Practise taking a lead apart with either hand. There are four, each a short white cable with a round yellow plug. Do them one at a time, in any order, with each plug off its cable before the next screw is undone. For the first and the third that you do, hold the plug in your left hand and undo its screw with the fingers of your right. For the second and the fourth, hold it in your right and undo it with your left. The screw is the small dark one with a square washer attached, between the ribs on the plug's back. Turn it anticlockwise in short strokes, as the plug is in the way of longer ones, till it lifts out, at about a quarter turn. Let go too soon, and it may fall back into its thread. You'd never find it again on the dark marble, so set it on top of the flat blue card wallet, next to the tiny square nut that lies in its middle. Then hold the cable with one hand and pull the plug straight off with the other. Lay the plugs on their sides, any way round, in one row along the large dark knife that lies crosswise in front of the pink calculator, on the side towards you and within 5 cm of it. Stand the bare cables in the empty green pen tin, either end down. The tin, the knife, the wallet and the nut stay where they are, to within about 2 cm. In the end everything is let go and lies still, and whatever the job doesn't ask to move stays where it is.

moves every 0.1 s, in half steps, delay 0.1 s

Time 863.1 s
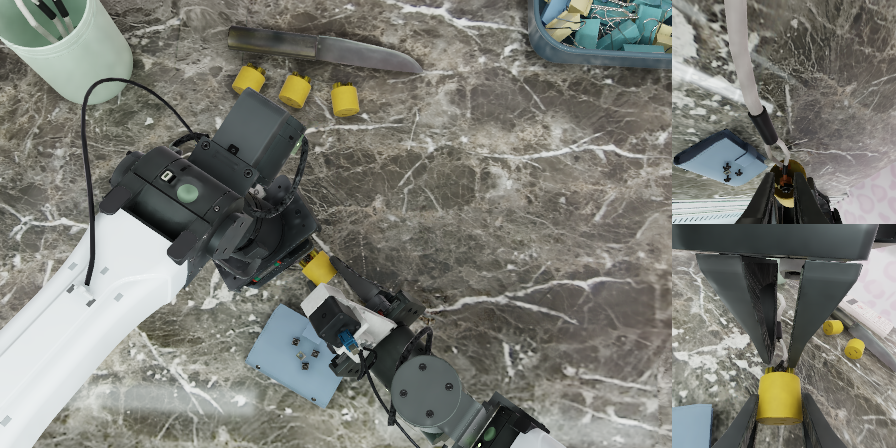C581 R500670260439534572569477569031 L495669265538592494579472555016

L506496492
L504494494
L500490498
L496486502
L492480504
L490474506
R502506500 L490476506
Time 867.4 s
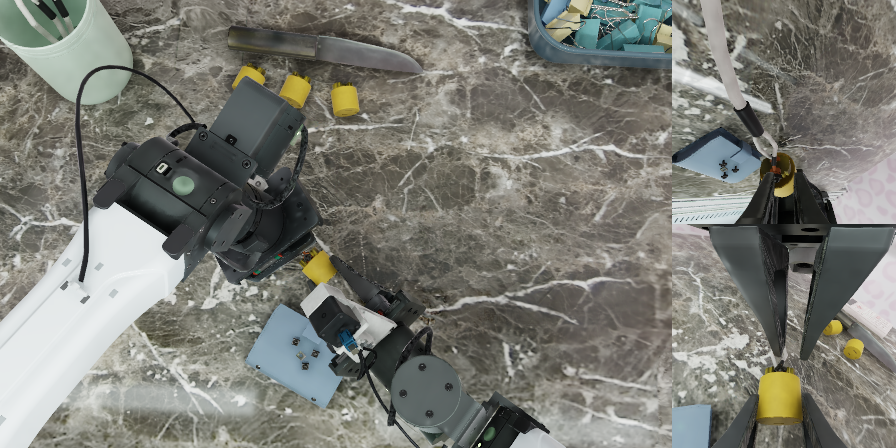C581 R500670260440534572569476569031 L496667266539592494579469553016

L499516484494498504500
L497516484494498504500
L499516484494500504500
L499514486
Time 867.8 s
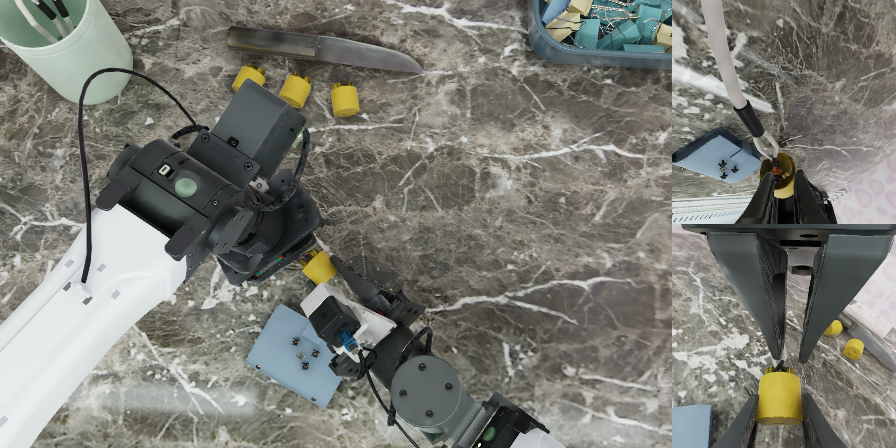C581 R500670260440534572569476569031 L496667266539592494579470553016

L500508492
L498506494
L496504498
hold
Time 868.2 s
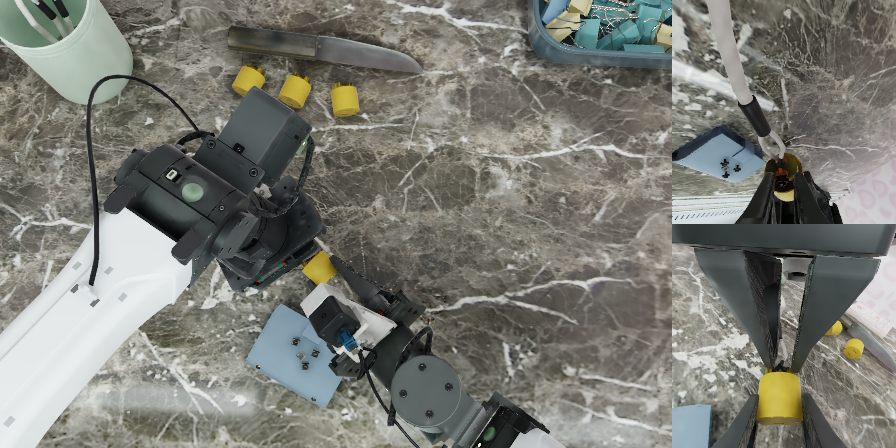C581 R500670260440534572569476569031 L496669264538592492580472554016

hold
hold
L498500500500500500489
L498500500500500500489
hold
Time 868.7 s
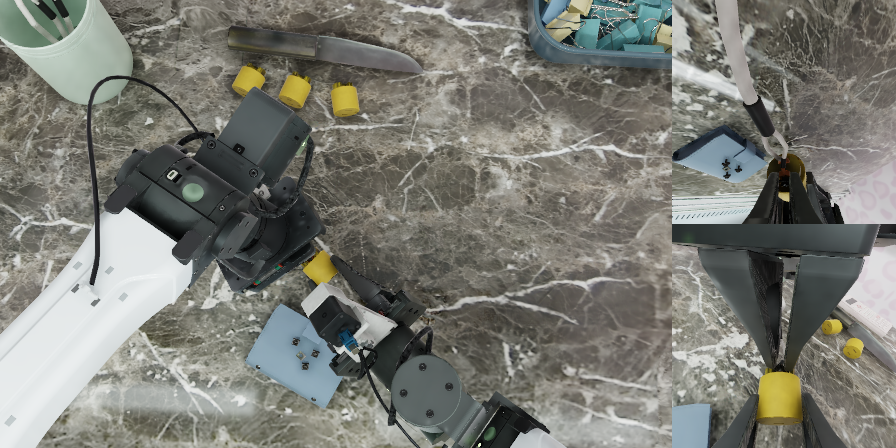C581 R500670260440535572569476569031 L496669264538592492580472554009

R498496500
R498496500
hold
L498500500490472502500
L498500498478446503500
L498500498470424505500
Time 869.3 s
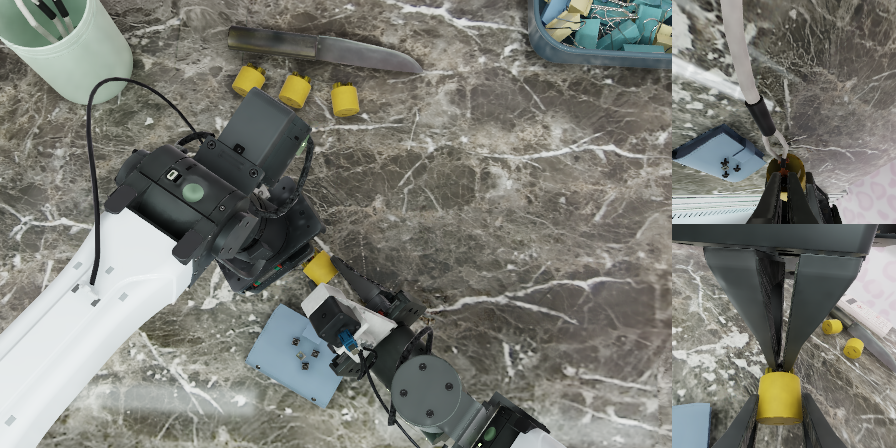C581 R500670260440535572568476569031 L496669264538592492577474558008

R498496500 L498498498464412506500
R498494500 L498494498474432505500
R498494502 L498494498484456503500
R498492502 L496490498492476500500
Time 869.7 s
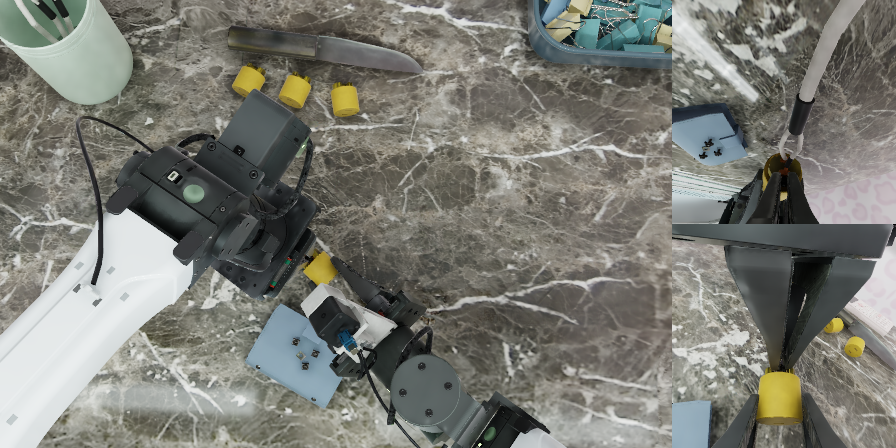C581 R500671259440536572568476569031 L496669264538592492553486584008

R498492502 L494488498496488500500
R496492500 L492482498498492500500
R496492502 L492478498
R498492502 L490476498
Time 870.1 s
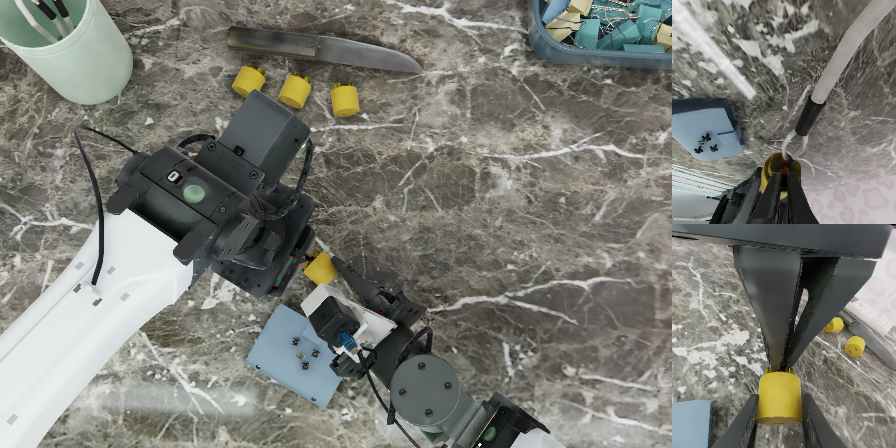C581 R500671259440536572568476569031 L496670264538592492548488587008

R498492502 L488472501
R498492502 L490474500
R498492502 L490474500
R498494502 L492476500
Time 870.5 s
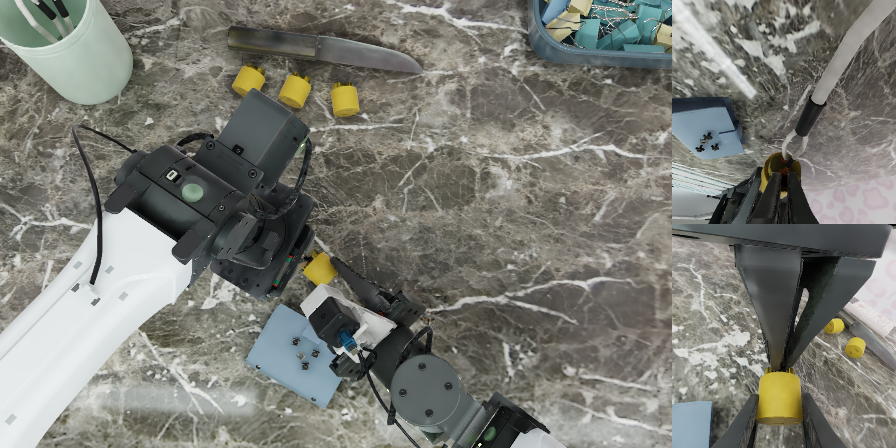C581 R500671259440535571568476569031 L496669264538592491548489587008

R498496500 L492476500
R500496502 L492476500
R500496502 L492476500
L492478500
L494482498
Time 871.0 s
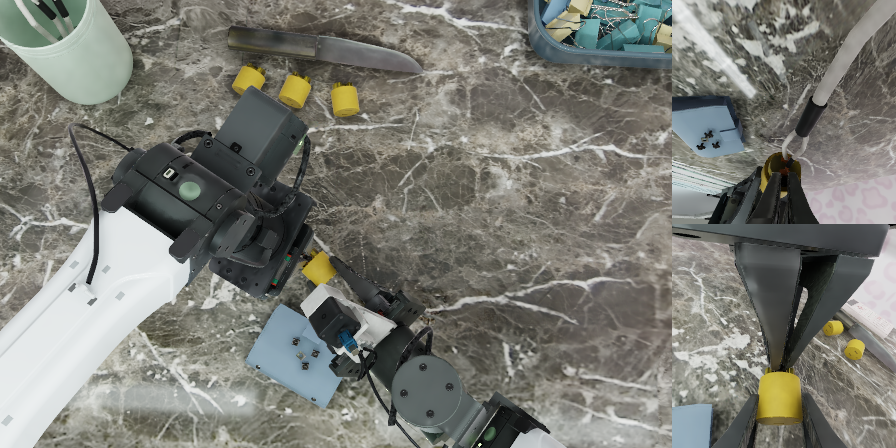C581 R500670260439534572568476569031 L496668264538592491547489587008

R502506500 L496488498
R504510500 L498492498
R504512500496502496490 L498496498
R504512500
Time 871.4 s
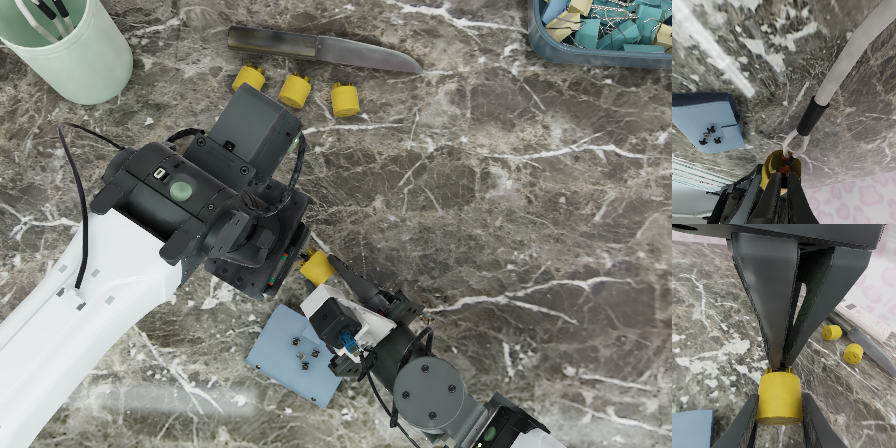C581 R499669260438532572569477569031 L495666264538592492547488588008

R504512500
R506512500
R506512498
R504508498
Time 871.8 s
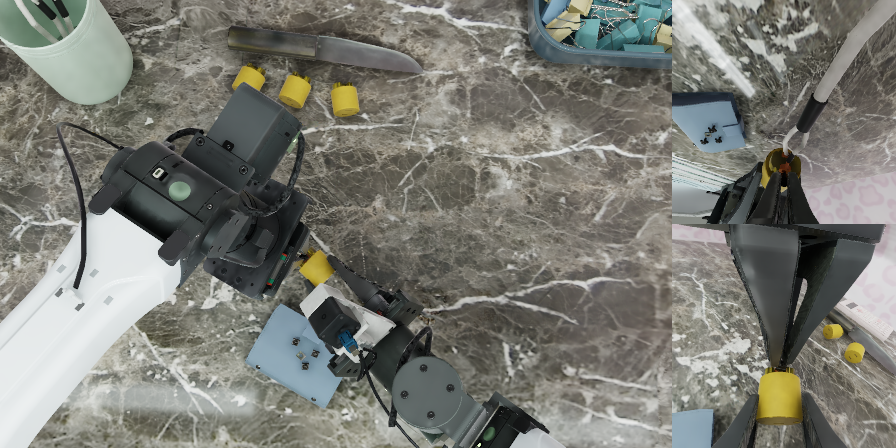C581 R499669260439533572569477569031 L495666263538592492547489588008

R502504498 L504500504
L506498508
L506498508
L506498508
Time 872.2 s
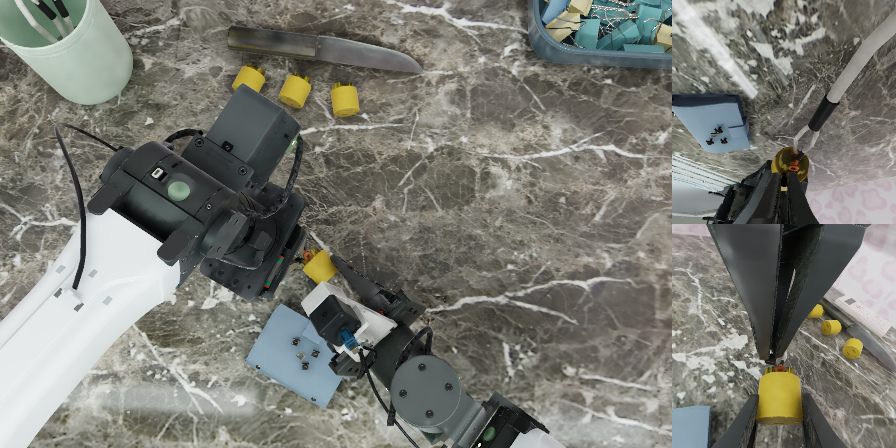C581 R500670260440534572569477568031 L494666263537593491547490588008

L506498508
L506498506
L506500504
L504500502
hold
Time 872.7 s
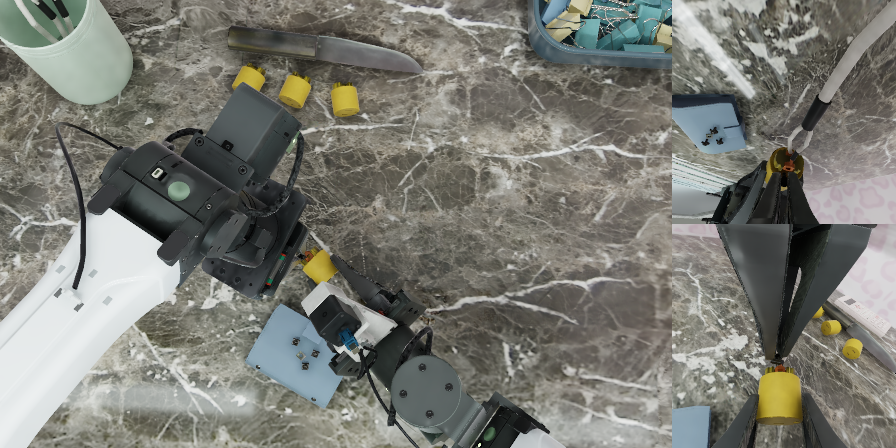C581 R500670260440534572569477568031 L494666264537592492546488588008

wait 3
L488494493500508502500
L475490487500514506500
R500504496494492500490 L457476480505526512500
R498506492490484502490 L439466475507538518500
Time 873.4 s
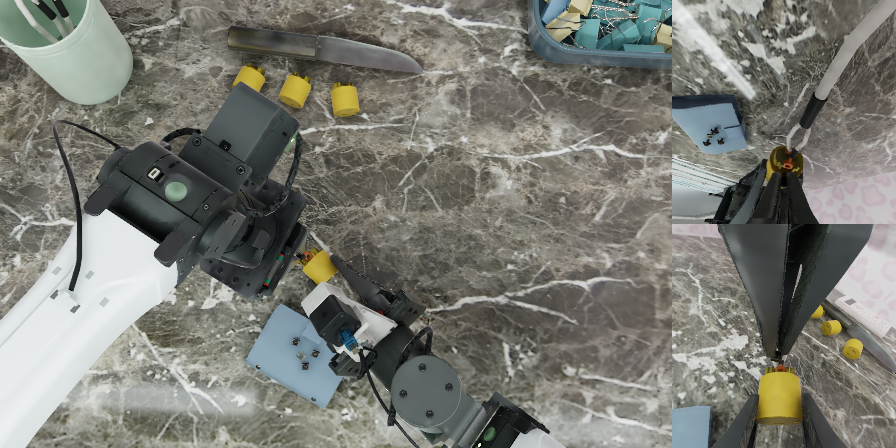C581 R500670260440534572569477569031 L494665263537592492549488586008

R506502496480474507490 L438468465513552523500
R514502501472466509490 L442476457517560525500
R520498503465460512490 L453496442519566529500
R516496499461456516490 L461512434519568531500
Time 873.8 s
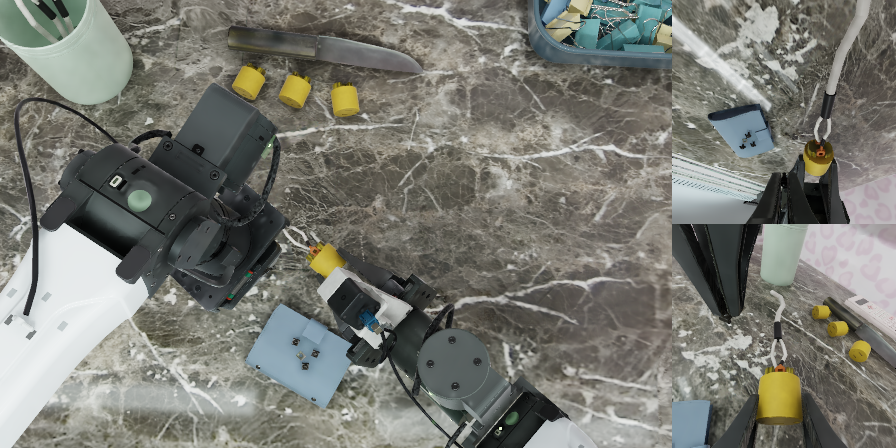C581 R503668262432536564563485576031 L486660260529595493566485573008

R510492496461452518490 L477536427518568533500
R508490492461450518490 L487548433517566531500
R510490490459448518490 L503568442517560529500
R511490487459448518490 L518582451519556525500
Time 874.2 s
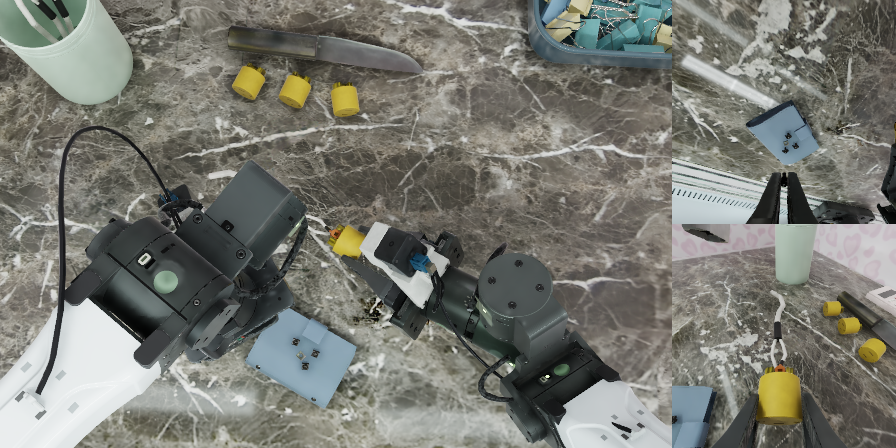C581 R508666266420539546551504586031 L484664248514599494588490547008

R513494487459448518490 L528588465515544519500
R517506483455448516490 L531588475513534515500
R519508485455450516490 L525576489507522514500
R520504489457454518490 L516570493503516514500
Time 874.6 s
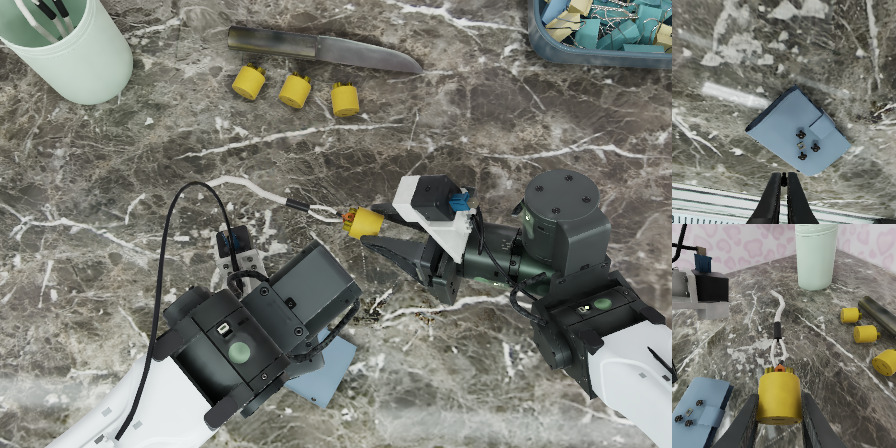C581 R512661271410536524532521592031 L489674240506600498596494526008

R516504489467464516490 L504552496501510512500
R511506487473472511490 L496540496501508512500
R505510480478480507490 L492532494499506512500
R501512480484486505490 L490530494499506512500
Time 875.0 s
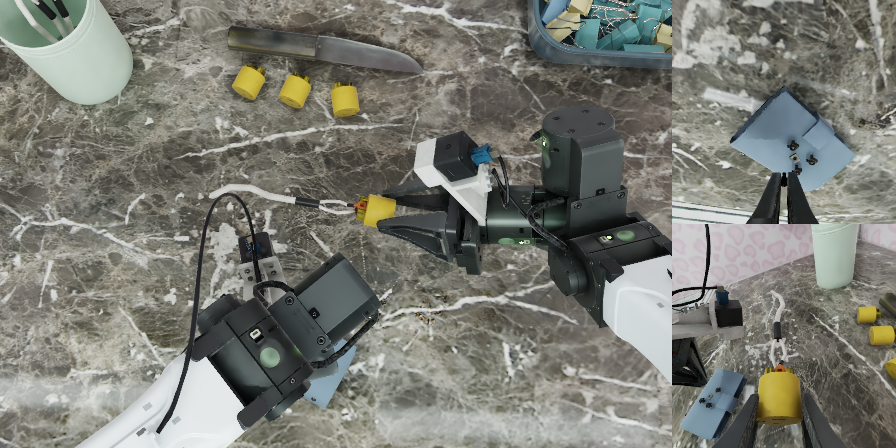C581 R515660274406532507518533593031 L491678239505600499597495523008

R499514482486490505490 L490530494499506512500
R499514486488492505490 L488528495498506510500
R500514490488494503490 L488528493496506510500
R500514492490494502490 L488528493497506512500
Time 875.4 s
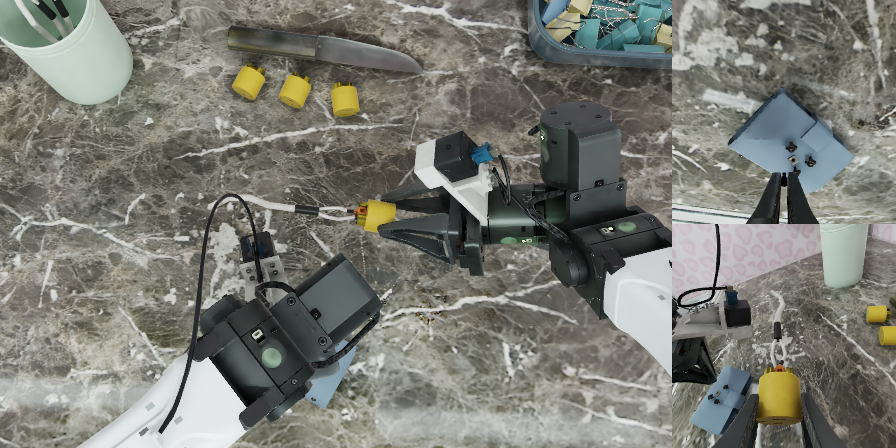C581 R515659272405531503515535593031 L491679239505600500597495522008

R502512494490496502490 L490522494496504510500
R502504496494498502490 L492514494498502508500
L494504496
L496500498
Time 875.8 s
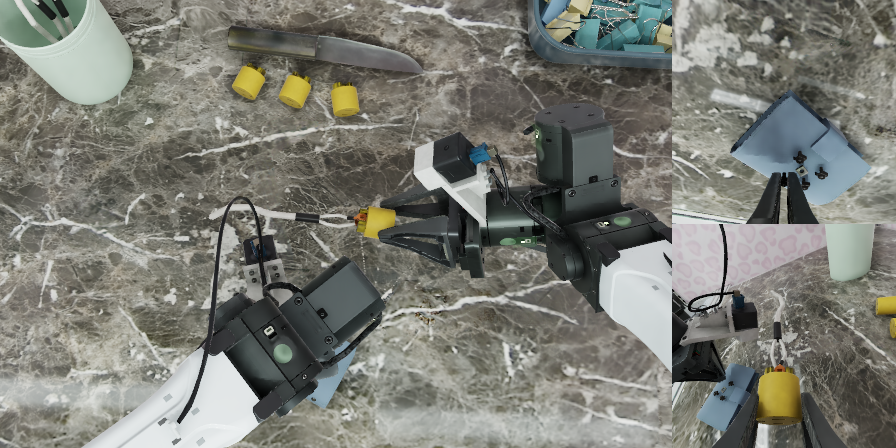C581 R515661271405531500513539591031 L490682239501600498598500520008

hold
hold
hold
hold
L498500498498500500508
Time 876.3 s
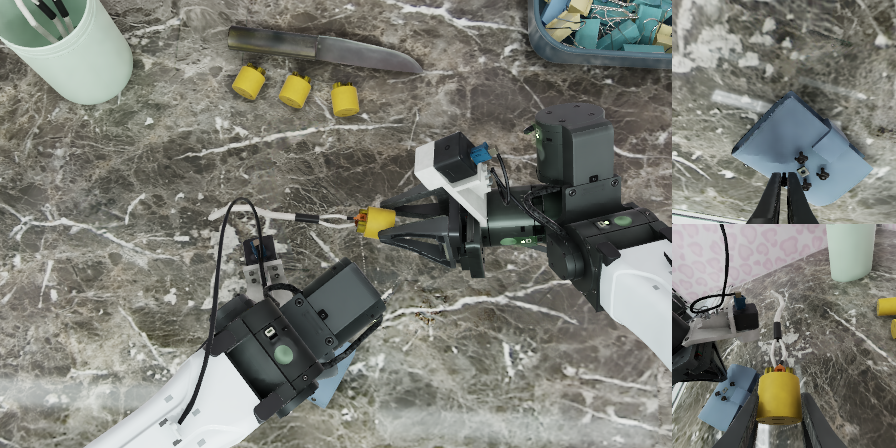C581 R515661271405530500512540591031 L490682239500600499598500520008

L500500498500500500508
L500500500500500500506
hold
hold
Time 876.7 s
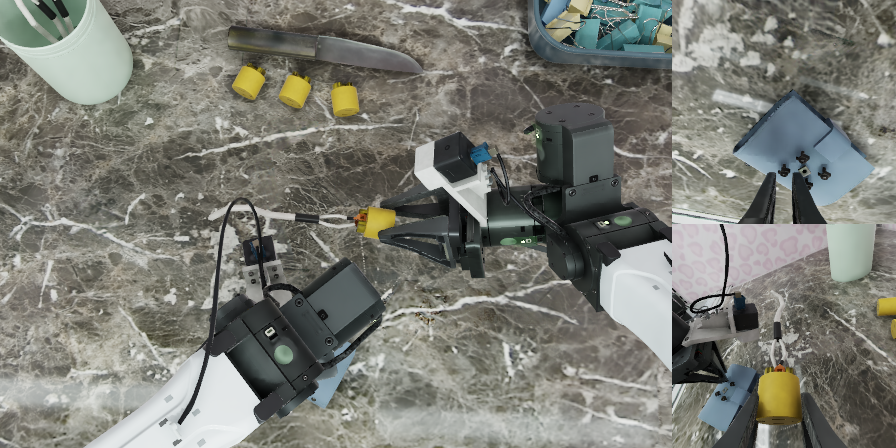C581 R515661271405530500512540591031 L490682239500600498598500520014

hold
L504488502502498494500
L508476504501496488500
L513448517508488468500
L517418531516480447500
L515398553526472425500
L516392575532464410500
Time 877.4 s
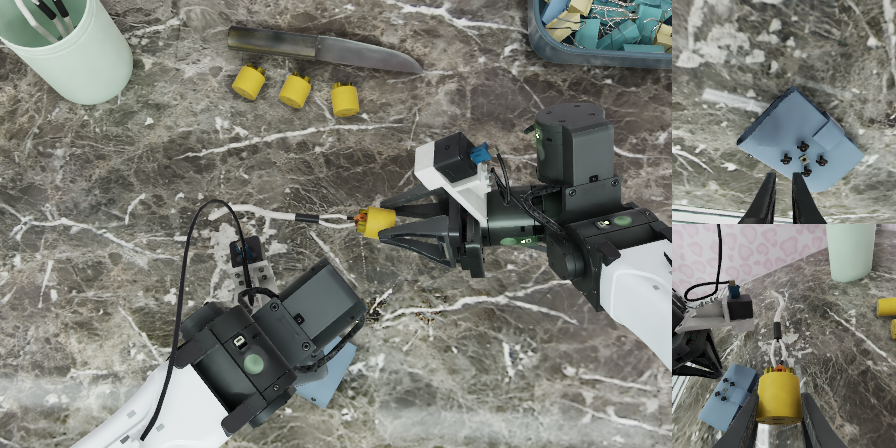C581 R515661271405530500512539591031 L489677239511599502596489524014

L510404584534462404500
L512412588535464402500
L512412592539466400500
L513404596543466398500
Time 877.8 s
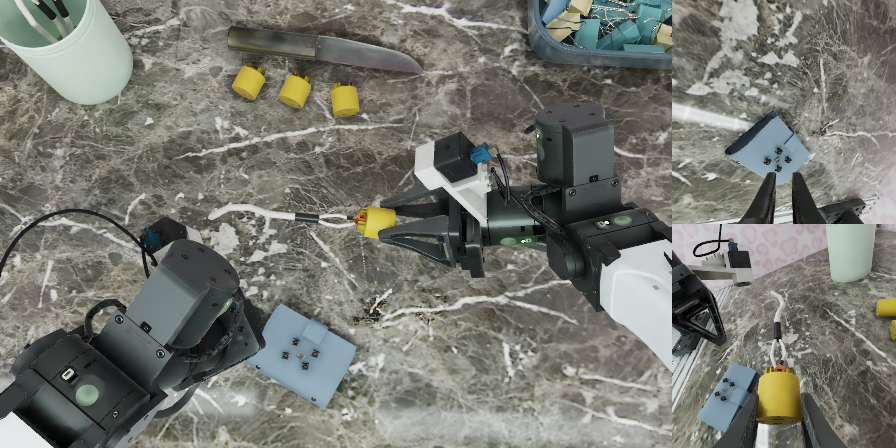C581 R515661271405530500512539591031 L483668249544587521577451540014

L507398598547468398500
L499392596551468397500
L494404586548472410500
L492410576544474420500
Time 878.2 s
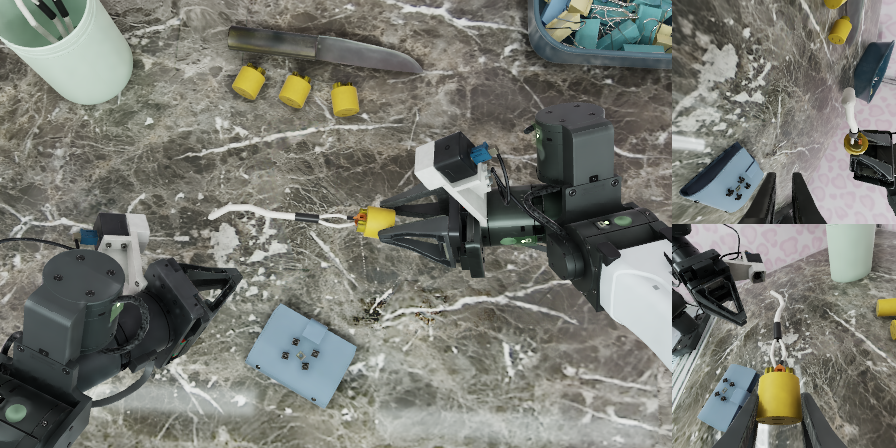C581 R515661271405530500512539591031 L478667259566561544542422547014

L497424558537484440500
L498446542526490459500
L505446528523496471500
L509444522523500479500
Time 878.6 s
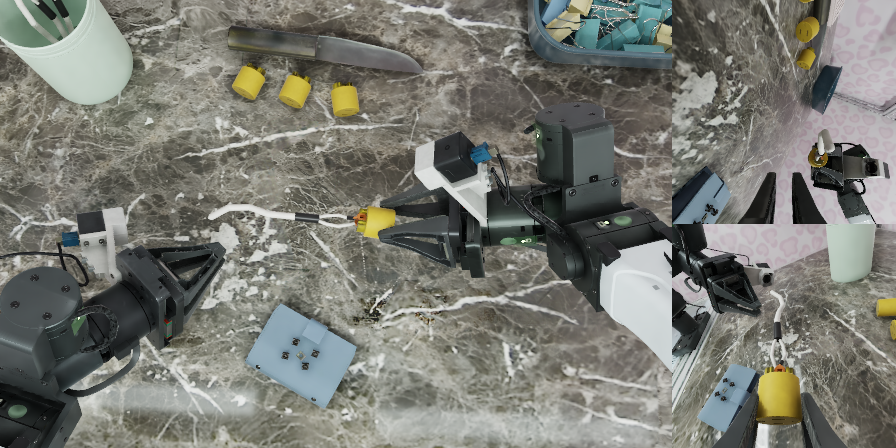C581 R515661271405530500512539591031 L475666265571543556517413546014

L509446518521502483500
L509452514519504487500
L507458512516504489500
L506462510516504489500
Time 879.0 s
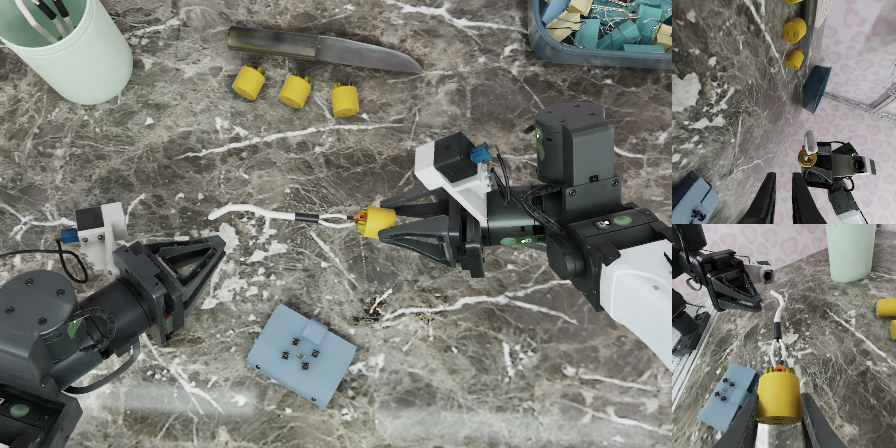C581 R515661271405530500512539591031 L476664267572539558514411543014

L504466510514502491500
L504470508512502493500
L502480506508502496500
L500488504
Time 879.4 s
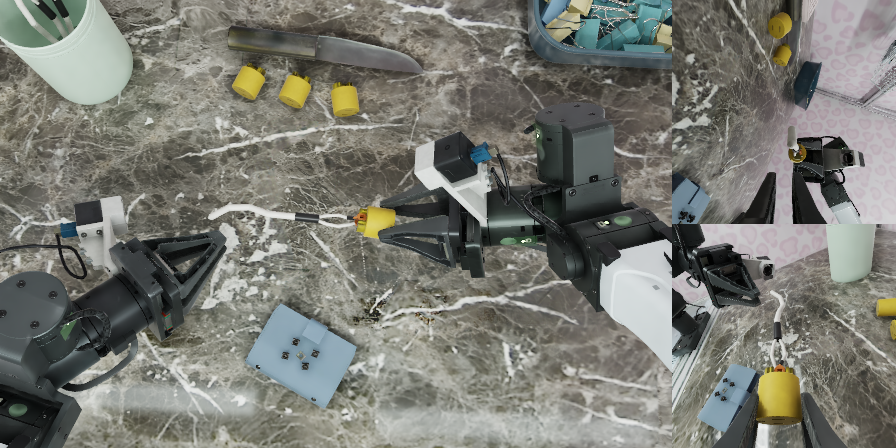C581 R515661271405530500512539591031 L476660267574534559511408539014

L500492502
L500496502
hold
hold
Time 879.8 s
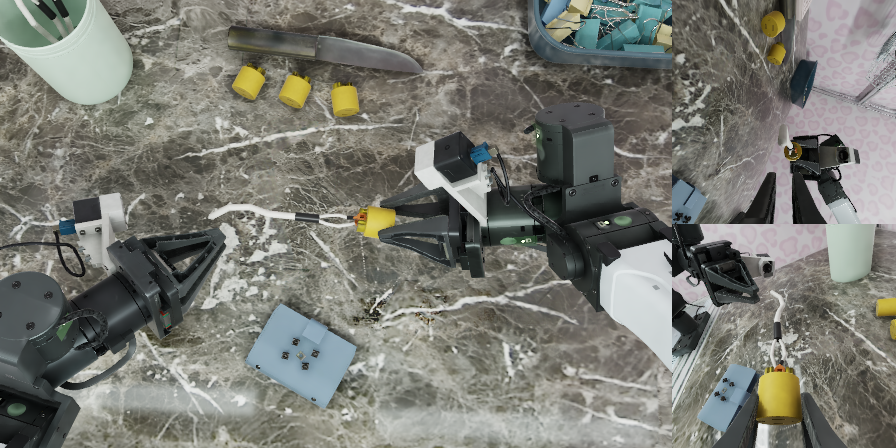C581 R515661271405530500512539591031 L476659268574532559510408537014

L500498500500498500538
L500498500500500500538
L500498500500500500520
hold
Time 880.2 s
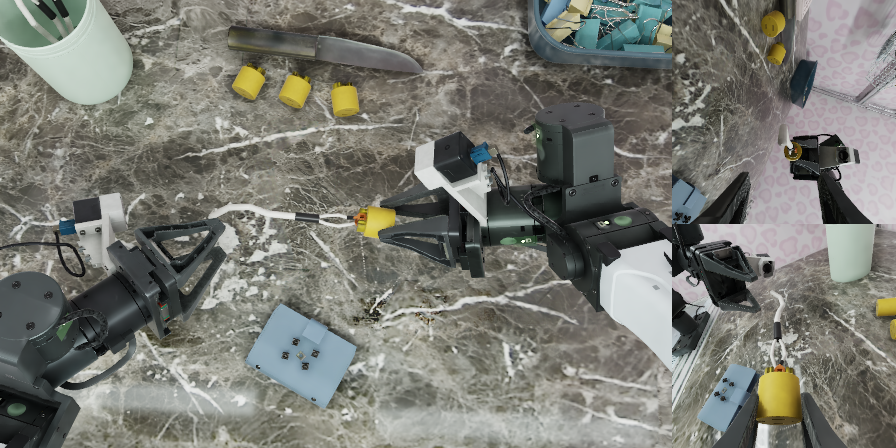C581 R515661271405530500513539591031 L476659268574532559510408537051

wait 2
L504502508
L509506514
L515512527
L520514537502498502500
L518508535
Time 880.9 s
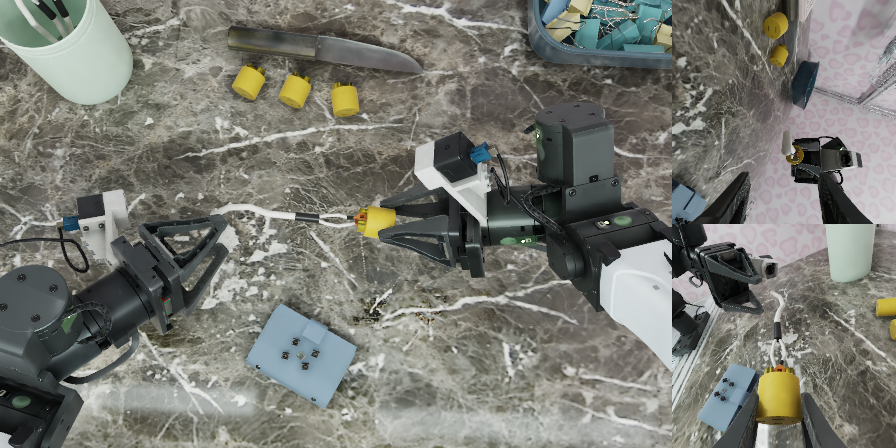C581 R515661271405530500513539591031 L477661270574533558510408538051

L519502531
L517500527
L517504527
L515506523
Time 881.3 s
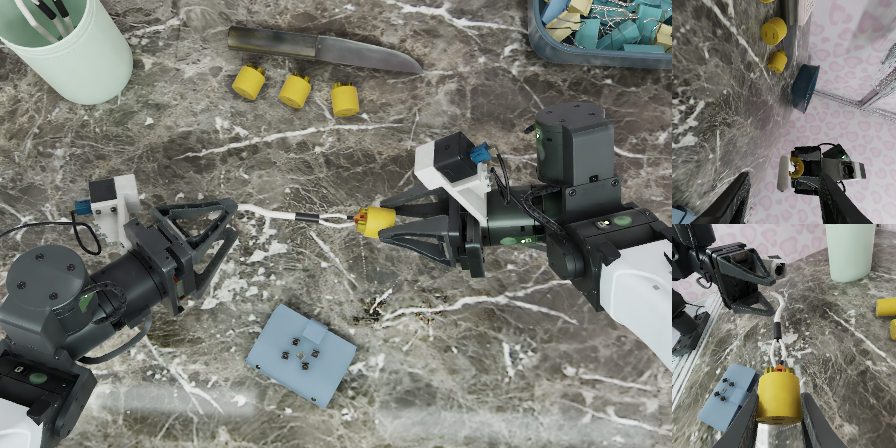C581 R515661271405530500513539591031 L479662274574533559511408538051

L513504521
L513504519
L515506519
L515508519
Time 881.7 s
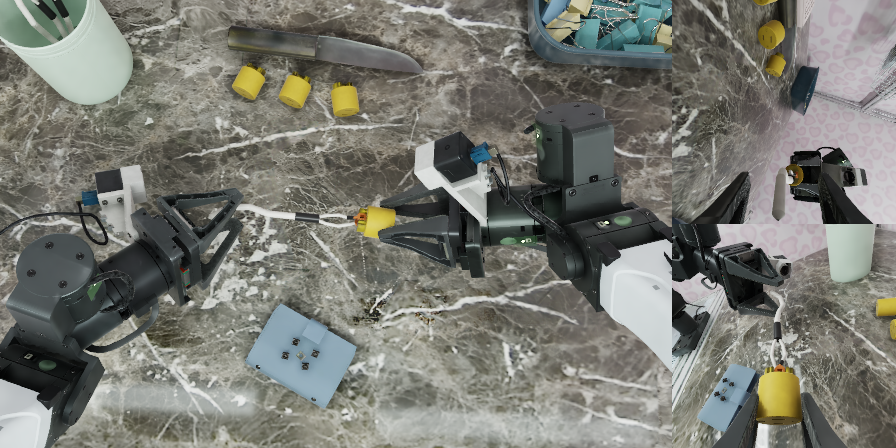C581 R515661271405530500513539591031 L480663276574532559511408537051

L513506515
L509504512
L506502508
L506502506
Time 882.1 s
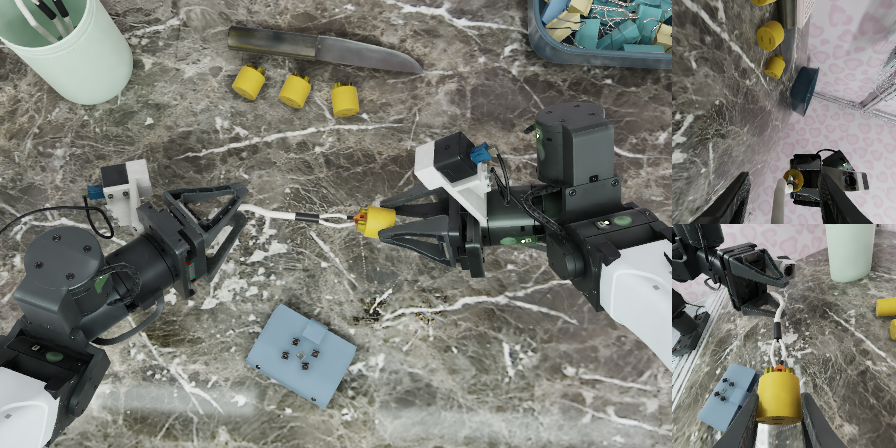C581 R515661271405530500513539591031 L481663277574532559510408537051

L506504506
L506504506
L506504504
L502502504
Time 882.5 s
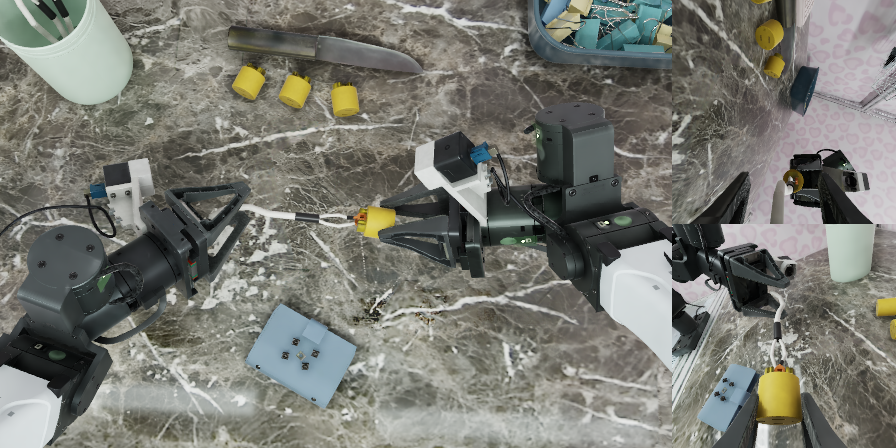C581 R515661271405530500513539591031 L482664278574532559511408537051

hold
hold
hold
hold
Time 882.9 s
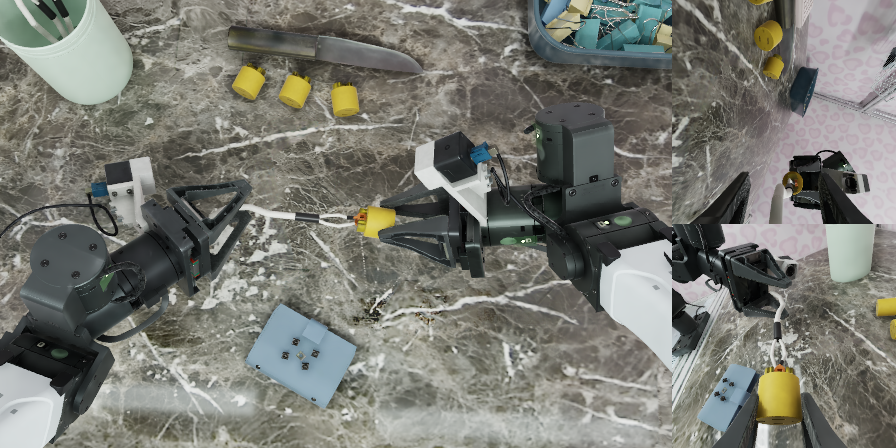C581 R515661271405530500513539591031 L482664278574532559510408537051

hold
L500502498498498500460
L500502498498498500460
L500502498498500500467
L500502498500500500488
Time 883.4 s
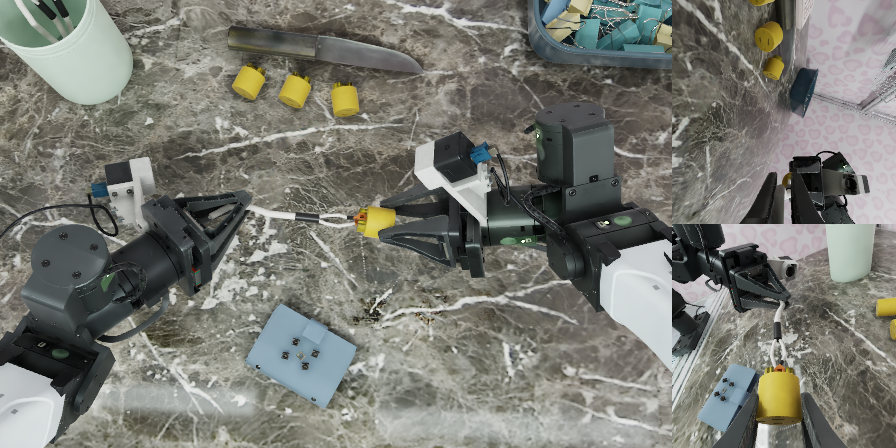C581 R515661271405530500513539591031 L482664278573532560510408537009

L500502498500500500495
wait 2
R504502496 L498502498
R508502494500498500490 L496500498
R518504491 L490500498
R527504489 L486500501
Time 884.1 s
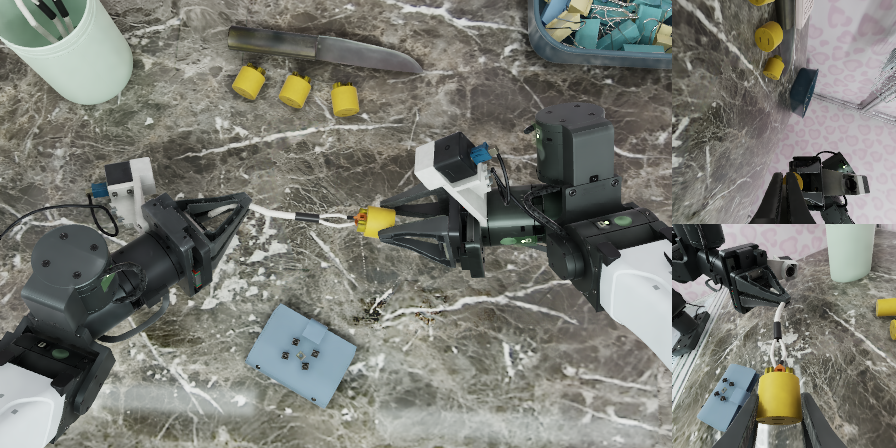C581 R515661271405530500512539591031 L482664278574532560510408537005

R535504488 L480500501
R538504490 L474500505
R534502492 L468502510500494502496
R530498495 L467502512500492504496
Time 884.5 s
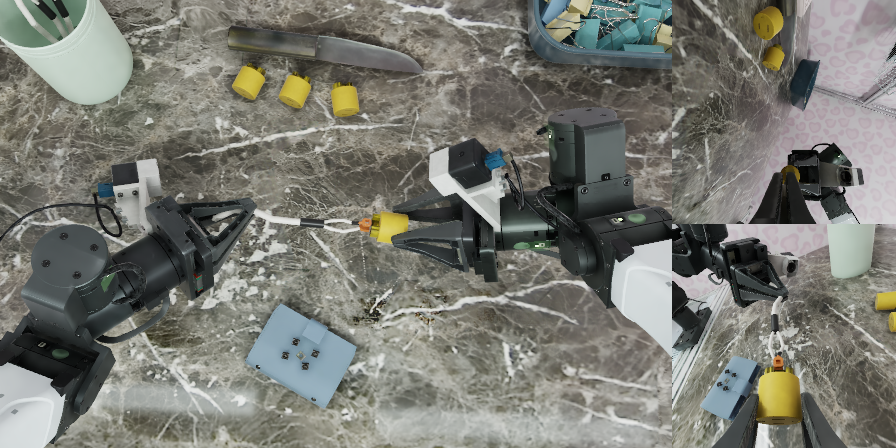C581 R519662270405531500513539591031 L482663277576531557510408537005

R520494493 L476502501
R514490493502494504490 L482502497
R512488495502496504490 L484500497
R510488500502496504490 L484500495
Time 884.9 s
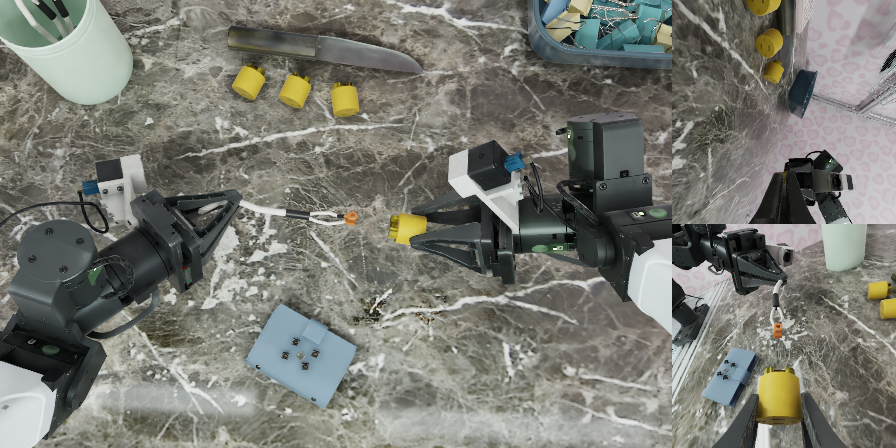C581 R523663270405532501514539591031 L479664279574532560509408538005

R508490500 L488498493
R504488502500498506490 L488498493
R502490500500498506490 L492498492
R498492498498496506490 L494498490
